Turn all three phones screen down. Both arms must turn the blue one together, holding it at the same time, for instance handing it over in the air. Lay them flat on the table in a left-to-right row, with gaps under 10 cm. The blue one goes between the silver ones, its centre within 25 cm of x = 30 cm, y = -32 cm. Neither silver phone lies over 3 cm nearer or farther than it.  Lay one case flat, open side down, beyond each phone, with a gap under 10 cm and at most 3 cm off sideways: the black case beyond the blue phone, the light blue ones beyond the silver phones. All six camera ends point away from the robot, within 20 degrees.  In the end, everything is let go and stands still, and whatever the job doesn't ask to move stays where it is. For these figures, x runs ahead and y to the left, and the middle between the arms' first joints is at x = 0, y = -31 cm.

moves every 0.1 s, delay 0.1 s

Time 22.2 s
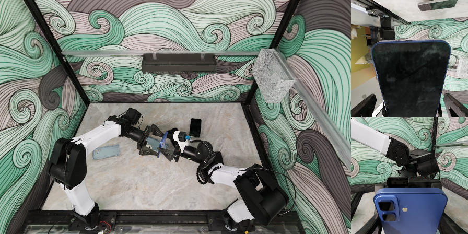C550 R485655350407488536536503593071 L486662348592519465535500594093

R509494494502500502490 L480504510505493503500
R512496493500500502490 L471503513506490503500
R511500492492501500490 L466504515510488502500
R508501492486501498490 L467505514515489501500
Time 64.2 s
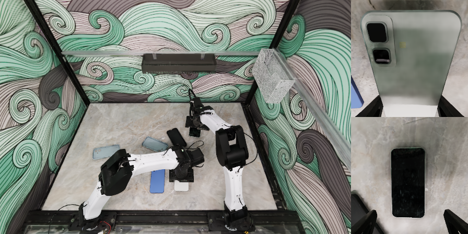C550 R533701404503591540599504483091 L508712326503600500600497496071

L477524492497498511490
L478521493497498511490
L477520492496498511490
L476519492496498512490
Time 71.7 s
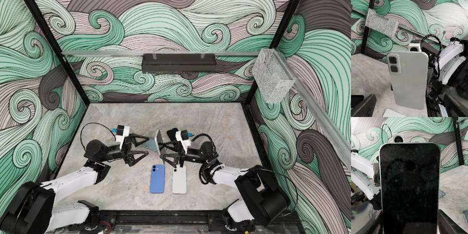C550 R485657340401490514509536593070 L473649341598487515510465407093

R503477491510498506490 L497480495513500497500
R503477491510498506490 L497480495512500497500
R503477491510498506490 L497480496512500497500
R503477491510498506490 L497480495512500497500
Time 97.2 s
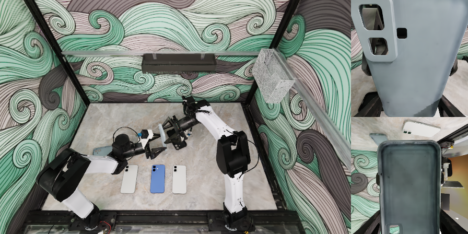C550 R485660359412537469533500406073 L487672360594504534534500406074

R498503499 L500497502
R498503498 L500497502
R498503498 L500497502
R498503499 L500497502
R498503499 L500497502
R498503499 L500497502
R498503499 L500497502
R498503499 L500497502
R498503499 L500497502
R498502499 L500497502
R498503498 L500497502
R499502498 L500497502
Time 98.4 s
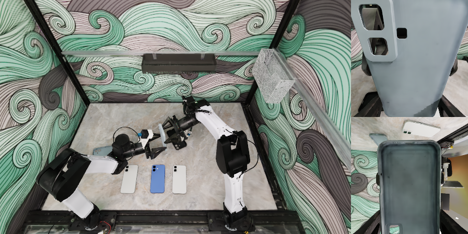C550 R485660359413538469533499406073 L487672360594504534534500406074

R499502498 L500497502
R499502498498500500520 L500497502
R498502498498500500520 L500497502
R498503498499500500515 L500498501
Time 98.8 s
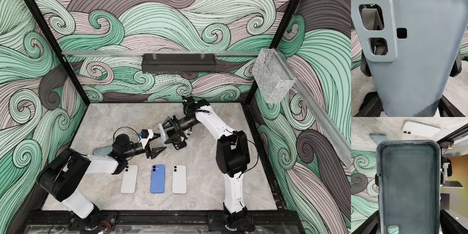C550 R485660359413537469533499406091 L487671362593503537537501407074

R500503500 L499503495
R501503500 L500505493499503501490
R501503500 L500505493499504501490
R506501502500502500500 L497505492499504501490
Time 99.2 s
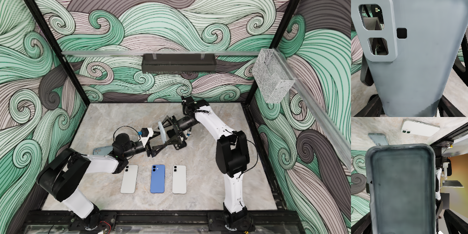C550 R484660359413537469533499406091 L487670362592503538538502408074

R510499504500503500500 L495505491499504501490
R520495507502506500500 L490506490497503502490
R528492511503508500500 L486507488495503502490
R534492514511507498500 L480511489488499505490
R535489515519505497500 L477517489481496507490
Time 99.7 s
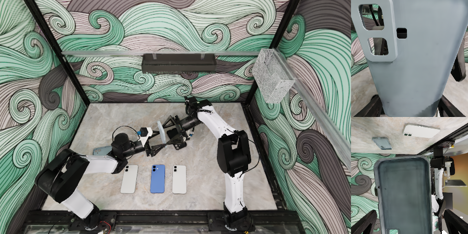C550 R490661363411537473527497404091 L485669363592502540540502408073

R527498513530497492500 L474526491472493511490
R521507513538491487500 L471536493464489514490
R517518516546483483500 L466546496457485517490
R516528519551478479500 L464548498453482519490
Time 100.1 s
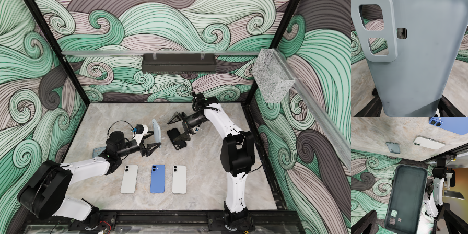C550 R496661366415549481533521408092 L478670363585520549552487415073

R517540523554472475500 L460550498450480521490
R517550525555467471500 L456554495448478523490
R518554529555462469500 L452558490446477526490
R520554534556459468500 L450562485445476527490
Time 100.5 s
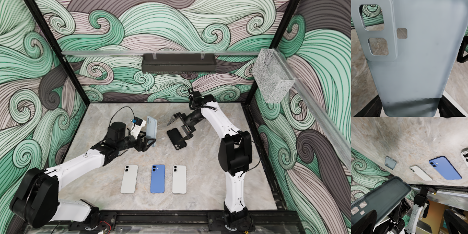C550 R498673370433573486564546438092 L468676370566553553573471438073

R521552538554457467500 L449567481445476529490
R522551540552456467500 L448566477446476530490
R522551538546458466500 L449560474450479529490
R522550538541459466500 L450553473454480528490
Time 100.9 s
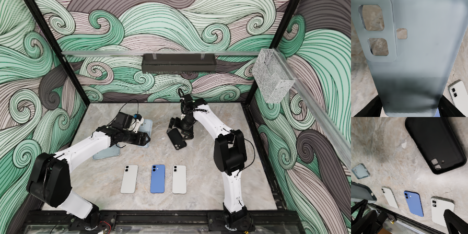C550 R501687376459591500591541493092 L457690374535587536592475471073

R520542537536464469500 L453547470458483526490
R519535536532468471500 L457541468461485524490
R517524532525476477500 L463536467466488520490
R514516529521482482500 L467532467470490517490
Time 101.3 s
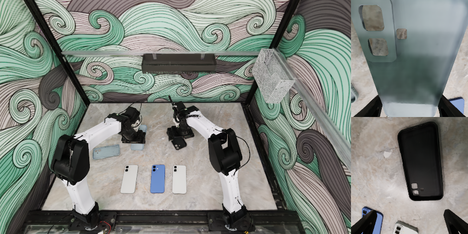C550 R504700381480597512593515533092 L447702375509599514599493490073

R512508523515490488500 L475527467476492512490
R511504518512495491500 L481524468480494508490
R509502515509498494500 L486522470484496504490
R508502512507499495500 L489523471486497502490
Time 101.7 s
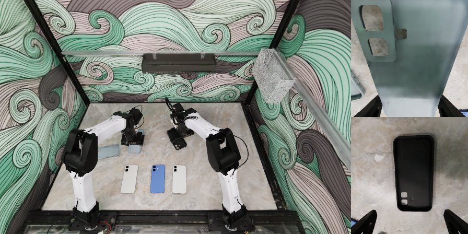C550 R505701384485597518590506542092 L443707374499600506600501495073

R507502511506500495500 L490526472486497501490
R507502510506500496500 L490530470486497501490
R507502510506500496500 L490530471486497501490
R507501510506500496500 L490528471486497501490
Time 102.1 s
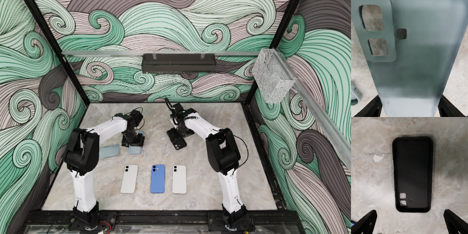C550 R505701384485597519590506543092 L443712374499600505600501495073

R507501510506500496500 L490524472486497501490
R507501510506501496500 L490521472486497501490
R507501510506501496500 L489518470486497501490
R507501510506501496500 L489516469486497501490
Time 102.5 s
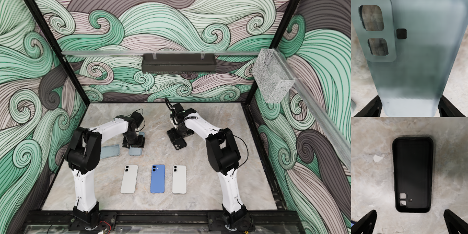C550 R505701384485597519590505543092 L443714375499600506600501495073

R507501510506501496500 L489515468486497501490
R507501510506501496500 L489514469486497501490
R507501510506501496500 L489513469486497501490
R506500508505500497500 L489512469486497501490
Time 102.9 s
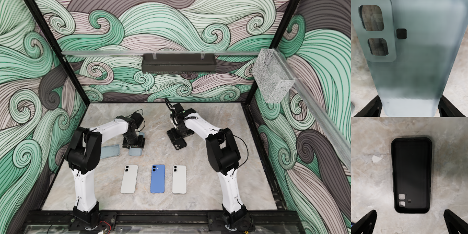C550 R506702385487597521590503543092 L443715375499600506600501495073

R504499506504500498500 L489512469486497502490
R502498504 L489512468485497502490
R501497503 L489512468485498501490
R501497502 L490512469486498501490
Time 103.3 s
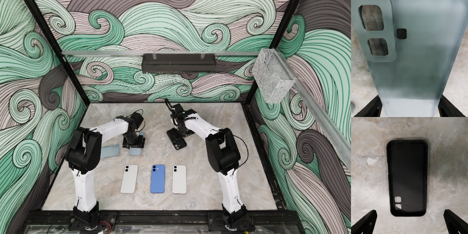C550 R506702386488597523590501543092 L443715375499600506600502496073

R501497502 L490512469486498501490
R501497501 L490512469486498501490
R501497501 L490512469486498501490
R501497501 L490512469486498501490
R501497501 L490512469486498501490
R501497501 L491512470486498501490
R501497501 L491512470486498501490
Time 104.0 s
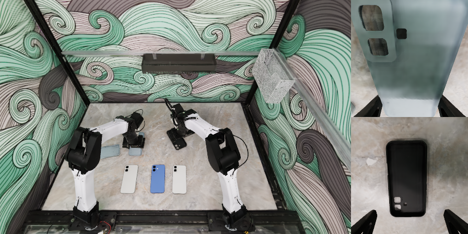C550 R506703386488597523590501543092 L443715375499600506600501496073

R500497501 L491512470486498502490
R500497501 L491512470486498502490
R500497501 L491512470487498502490
R500497501 L491512470486498502490
R500497501 L491512470486499502490
R500497501 L491512470487499502490
R500497501 L491512470487499502490
R500497500 L491512470486499502490
R498500501500500500500 L493506478490499501490
R497502501 L496501487494499501490
R496507502498499499500 L496501486494499501521
R494512503497499499500 L496501486494499501521
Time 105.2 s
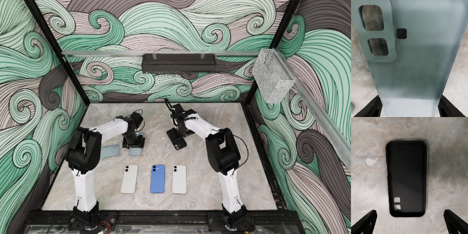C550 R507703386489597523590500543092 L443715375499600506600501496078

R493519504496499498500 L496501486494499501515
R494526502494499497500 L496501486494499501500
R496528499493499497500 L496501486494499501500
R498527498493500497500 L496501488494500501500
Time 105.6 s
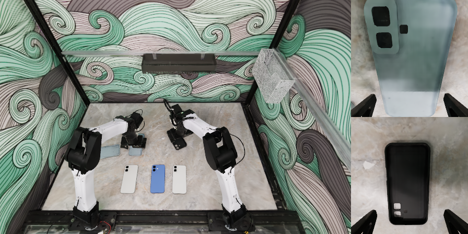C550 R505708388490597520590500544092 L443715374499600504600501497093

R499523498494500497500 L497501491496500500500
R499520499495500497500 L499501494
R499518499495500498500 L500501497
R499517498496500498500 L500500498
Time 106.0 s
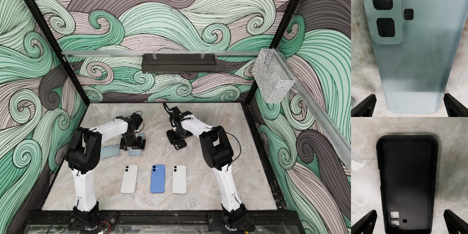C550 R505713388492598517590500544092 L442716372498600501600502497093

R499516498496500498500
R499516498496500498500
R499517498495500498500
R499518498495500498500 L501499499
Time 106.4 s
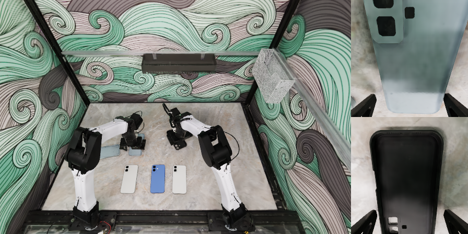C550 R505716387493599515590500544092 L442716372498600501600502497093

R499514498496500498500 L501499498
R499513497496500498500 L501499499
R500513497496500498469
R500513497496500498469
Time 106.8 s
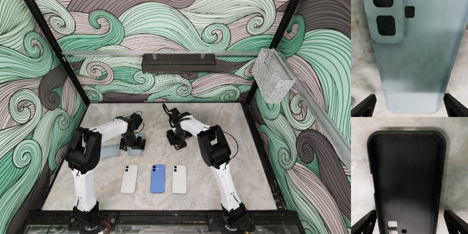C550 R505716388492599514590500544078 L442716372498600501600502497093

R501513496497500498483
R501513496496500498489
R501513496496500498488
R501513496497500498488
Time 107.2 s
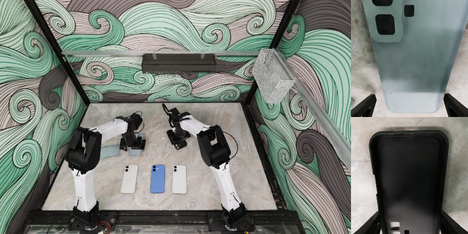C550 R505716388492599514590500544073 L442716371498600500600502497093

R501507496497500498490 L500493500
R501502496496500498490 L500488500
R501491496496501499490 L500476501
R500480495496501499490 L502464503
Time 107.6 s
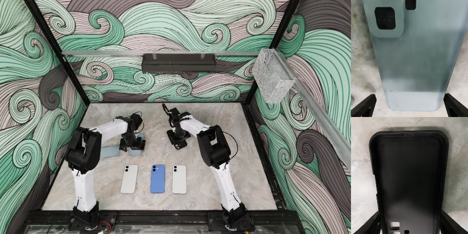C550 R505715388493599514590500544073 L441715370498600497600502497093

R498468492495506504490 L503455506503500499500
R497460487493511508490 L503452505504500498500
R494453480489518514490 L505458499507502495500
R490445476487524521490 L507464494510503493500
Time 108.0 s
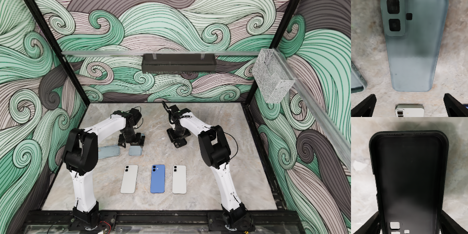C550 R504709386491599510592505538073 L442704372499600501600501497093

R487438473483531527490 L512466490516505488500
R485437469479536530490 L518468490521507484500
R482436463472539533490 L525465492528510479500
R479436458466540534490 L531461496533513475500
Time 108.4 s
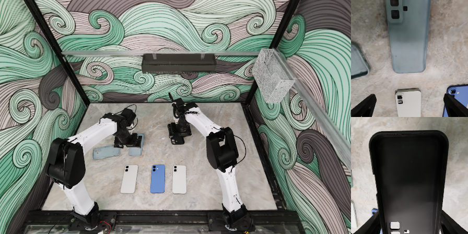C550 R501691380468595504594532506073 L442695364511598514599490494093

R478437454458539535490 L538455498539516472500
R477436453453538535490 L543450499543519470500
R477435452448535533490 L546446499547521469500
R477434452445532532490 L547441500550523469500
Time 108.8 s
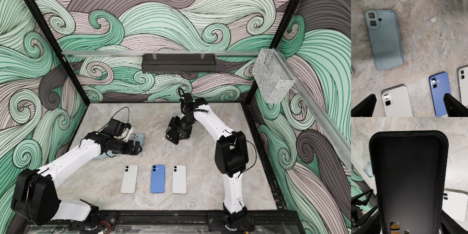C550 R495675369439579492574552457073 L449687356538583540592470474093

R477434453443527530490 L547437499552524469500
R479435455443523529490 L547433498554525469500
R481438460445517526490 L546430496555525470500
R484441464447513524490 L544426493556525471500
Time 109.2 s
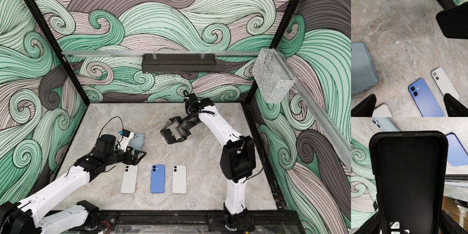C550 R489660357419554478545536419073 L459680351566550556574464444093

R486447470454508521490 L541424491555523473500
R488452472458505518490 L536423488555522475500
R490460478468502515490 L530427487551519477500
R492466483475501513490 L525432485547516480500
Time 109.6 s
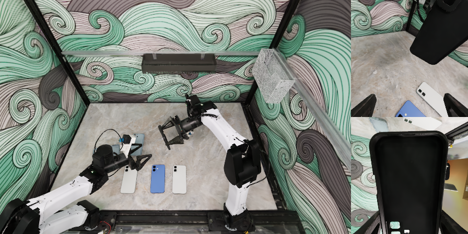C550 R486649351410532472533508406073 L469671349584515553555476420093

R495473488483499510490 L518438485541512483500
R497479491489499508490 L513443485535510485500
R498483493492498507490 L507453487527506488500
R498485494494498506490 L504463489520504491500
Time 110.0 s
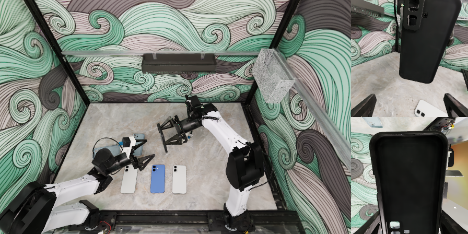C550 R485646350408525470531500405073 L473662347589494546545491411093

R499486493495498506490 L503471490515503493500
R499486493496497506490 L502477492512502495500
R499486492496497506490 L502480493511502496500
R500487492496497506490 L502482494510502496500
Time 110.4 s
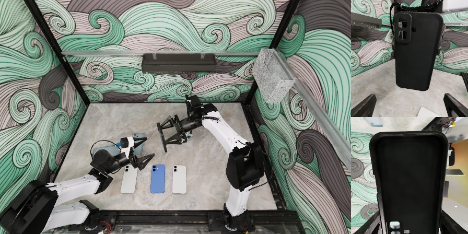C550 R485646350408525470530499405073 L474660346589490545544494410093

R499486493496498506490 L502482494510502496500
R499487493496498505490 L502482494510502496500
R499487493496498505490 L502483494509502496500
R500487492496497505490 L502483495509502496500
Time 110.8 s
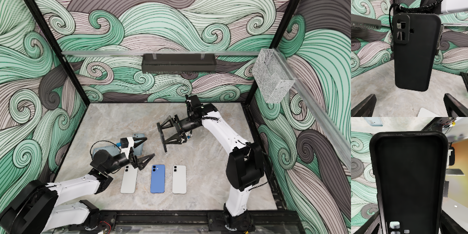C550 R485646350408525470530499405073 L474659346589489544544495410093

R500487492496497505490 L502484495509501496500
R500487492496497505490 L502484495509501496500
R499486493497498506490 L502484495509501496500
R499486494497498506490 L502484495509501496500
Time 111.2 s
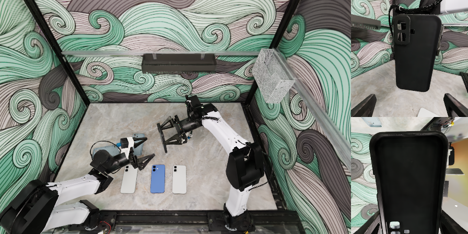C550 R485646350408525470531499405073 L474659346589489544543495410093

R499486494497498506490 L502484495508501496500
R499487493496497505490 L502484495508501496500
R500487492496497505490 L502484495508501496500
R500487492496497505490 L502484495508501496500
